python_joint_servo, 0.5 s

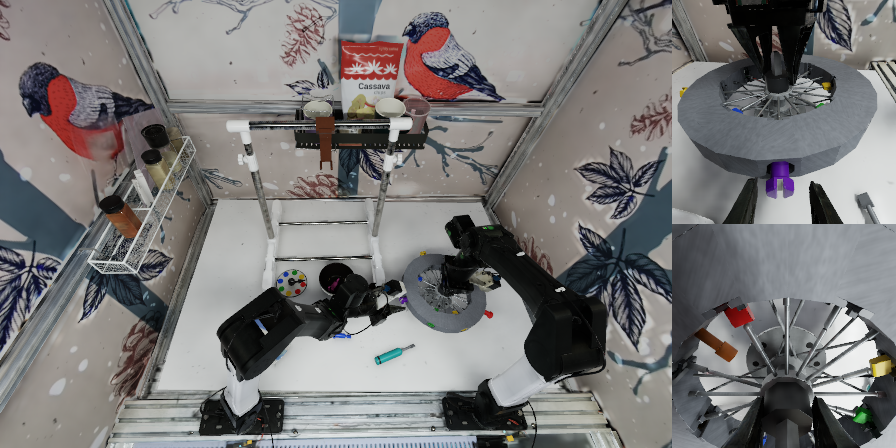R joints 10 95 78 -72 -3 107, 297 -249 127, 0 6 -100, -99 13 1, 32. L joints -50 107 46 41 26 13, 258 -107 112, 22 -92 -32, -98 -21 -5, 33. Camera -93 87 894, 63 -2 -77, -1 -100 1
right.servo_j([0.172, 1.665, 1.363, -1.255, -0.049, 1.865])
right.gripper.move(0.032)
left.servo_j([-0.867, 1.868, 0.800, 0.722, 0.457, 0.222])
left.gripper.move(0.033)

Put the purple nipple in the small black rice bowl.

right.servo_j([0.168, 1.657, 1.369, -1.266, 0.004, 1.887])
right.gripper.move(0.000)
left.servo_j([-0.867, 1.884, 0.801, 0.722, 0.439, 0.213])
left.gripper.move(0.034)
